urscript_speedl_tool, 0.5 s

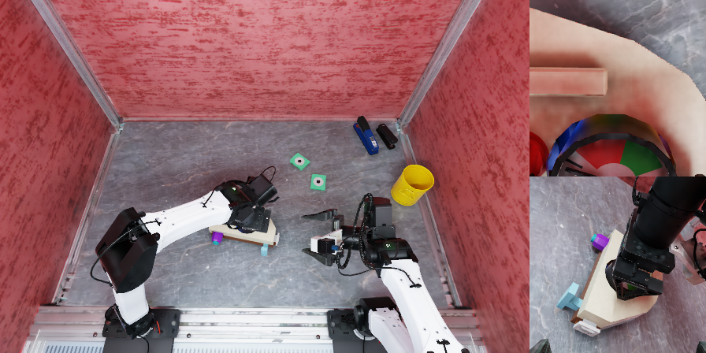R 105 737 276, -91 35 23, 0 -55 83, 80. L -56 845 362, 4 97 25, 98 1 -19, 89. Camera 924, -1 85 52, 100 1 0

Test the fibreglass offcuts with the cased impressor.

speedl(in_tool([0.000, 0.000, 0.000, 0.00, 0.00, 0.00]), a=5) # right
rq_move(42) # right
speedl(in_tool([0.003, 0.000, 0.001, 0.00, 0.01, 0.00]), a=5) # left
rq_move(128) # left
